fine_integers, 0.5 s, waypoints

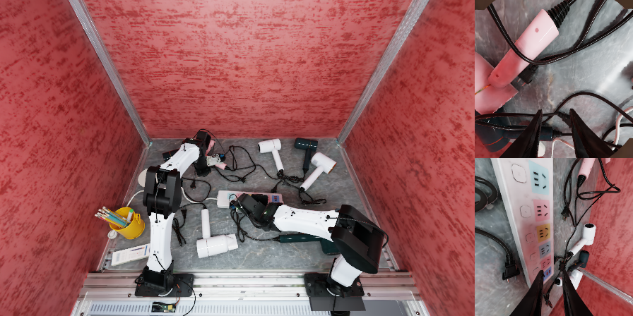R 302 -44 95, 74 -5 -67, 67 -4 75, 27. L 472 210 64, 20 3 -98, -90 -38 -19, 43. Camera -90 44 877, 62 0 -78, 0 -100 0
30240,-4442,9496,17648,16593,7354,2700,47202,20963,6366,-24998,16616,-2235,4274

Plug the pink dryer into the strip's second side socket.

30239,-4452,9488,17645,16594,7348,2610,50761,18678,7739,-20703,22041,-2477,3826
